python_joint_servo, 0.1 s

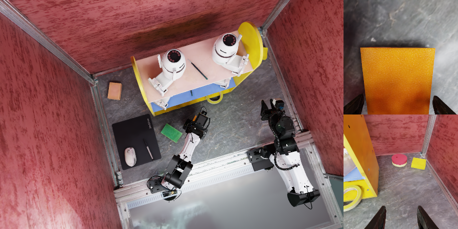R joints -2 32 25 -14 5 3, 269 -331 218, 93 -14 -35, -15 -99 1, 38. L joints -44 106 62 -33 0 0, 259 45 23, 16 -16 -97, -71 -70 0, 84. Camera 186 209 1328, 14 -4 -99, -29 -96 0
right.servo_j([-0.029, 0.552, 0.440, -0.240, 0.096, 0.052])
right.gripper.move(0.038)
left.servo_j([-0.775, 1.848, 1.087, -0.569, 0.004, 0.001])
left.gripper.move(0.084)

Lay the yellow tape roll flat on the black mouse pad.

right.gripper.move(0.039)
left.servo_j([-0.784, 1.796, 1.184, -0.793, -0.020, 0.055])
